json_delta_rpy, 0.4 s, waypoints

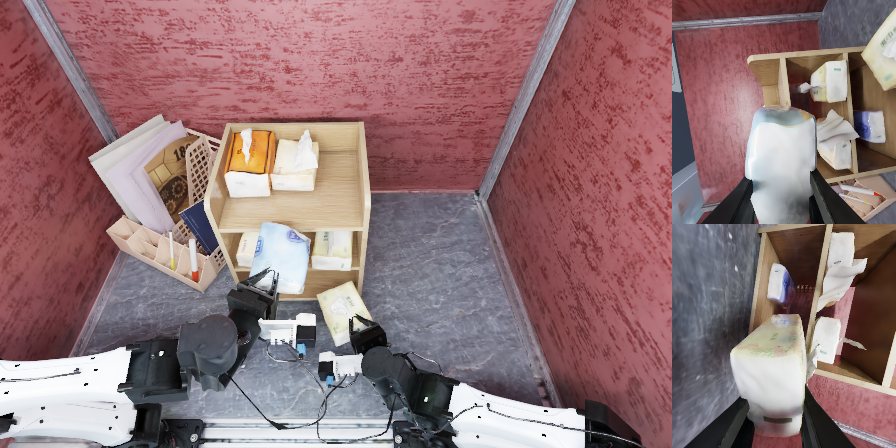R 198 -125 152, 87 39 -31, 26 18 95, 40. L 194 27 349, 92 -36 -12, -9 11 -99, 41. Camera -139 -87 905, 64 1 -77, 1 -100 0

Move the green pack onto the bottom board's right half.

{"right": {"position": {"x": 4.4, "y": 12.1, "z": -20.0}, "rotation": {"roll": 2.0, "pitch": 1.8, "yaw": 8.6}, "grip": 0.36}, "left": {"position": {"x": 7.6, "y": -58.1, "z": 31.2}, "rotation": {"roll": -3.8, "pitch": -1.7, "yaw": 4.3}, "grip": 0.38}}
